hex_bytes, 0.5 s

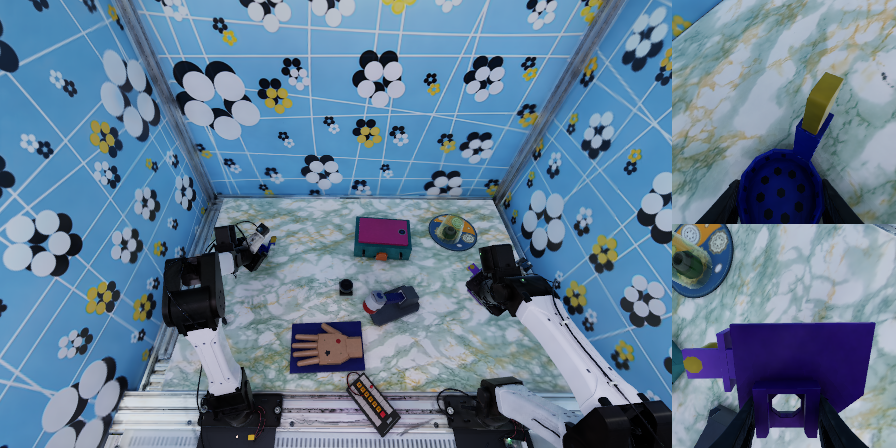R 395 740 376, 23 87 44, 60 23 -77, 44. L -266 853 587, 25 70 67, 79 25 -56, 55. Camera 883, 0 77 64, 100 0 0

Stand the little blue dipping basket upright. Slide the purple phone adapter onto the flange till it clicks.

6B268067EA9988B45C9996606F77168C49A5401782
